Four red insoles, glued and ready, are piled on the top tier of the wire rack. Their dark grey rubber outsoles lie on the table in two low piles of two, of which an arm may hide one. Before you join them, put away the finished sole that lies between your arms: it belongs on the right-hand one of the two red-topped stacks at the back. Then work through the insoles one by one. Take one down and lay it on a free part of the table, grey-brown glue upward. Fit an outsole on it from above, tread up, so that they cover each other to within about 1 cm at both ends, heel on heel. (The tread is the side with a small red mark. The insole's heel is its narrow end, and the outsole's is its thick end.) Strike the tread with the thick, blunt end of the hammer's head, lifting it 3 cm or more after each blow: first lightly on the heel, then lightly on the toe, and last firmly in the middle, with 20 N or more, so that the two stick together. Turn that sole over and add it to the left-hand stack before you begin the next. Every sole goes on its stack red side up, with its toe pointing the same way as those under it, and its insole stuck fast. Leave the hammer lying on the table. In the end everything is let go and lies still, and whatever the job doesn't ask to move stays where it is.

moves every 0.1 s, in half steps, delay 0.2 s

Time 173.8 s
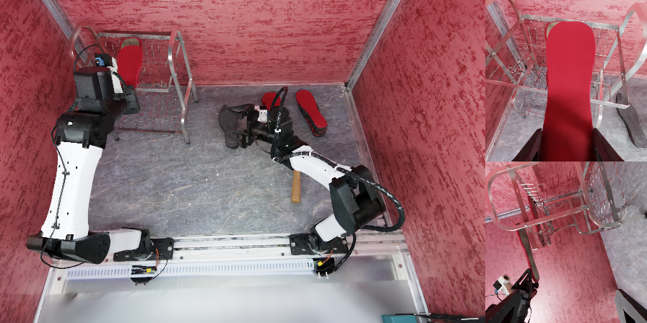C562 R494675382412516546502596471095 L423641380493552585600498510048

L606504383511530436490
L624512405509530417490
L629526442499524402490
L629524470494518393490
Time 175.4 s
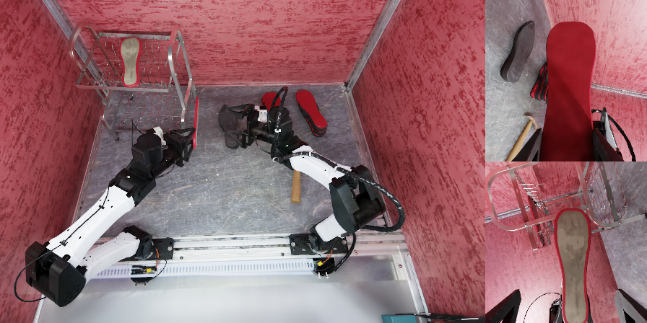C562 R494675382412516546502596471095 L468676368553530579510405529048

L503478500508502488490
L502482499508502491490
L500486497508502494490
L500488497506502495490
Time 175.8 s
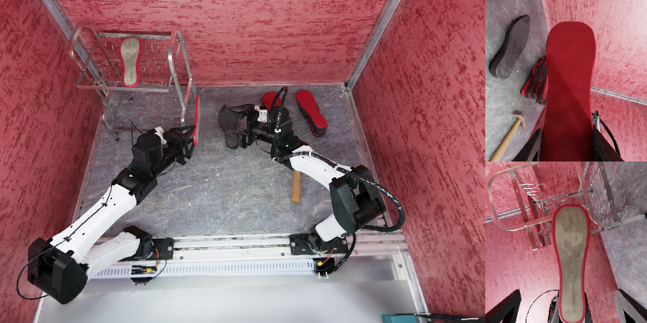C562 R494675382412516546502596471095 L469675370554526580502404529048

L500490497506500495490
L500488497505500496490
L500490497
L500490497
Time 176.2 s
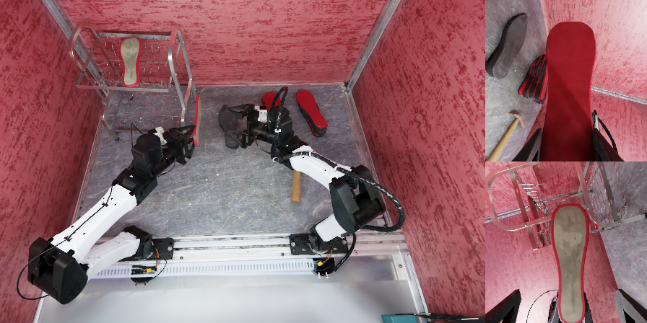C562 R494675382412516546502596471095 L469674370555524580500404528048

L500494497
hold
hold
hold
